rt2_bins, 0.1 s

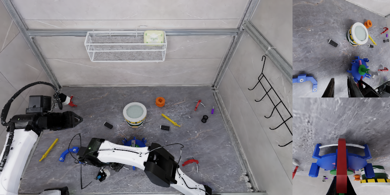R 184 54 89, 36 -35 -86, 70 71 0, 10. L 297 250 246, 52 -43 -74, -9 -89 45, 20. Camera -120 -51 885, 65 -1 -76, -2 -100 0

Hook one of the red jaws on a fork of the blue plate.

0 130 126 128 128 128 128 255 128 128 128 128 128 128 200
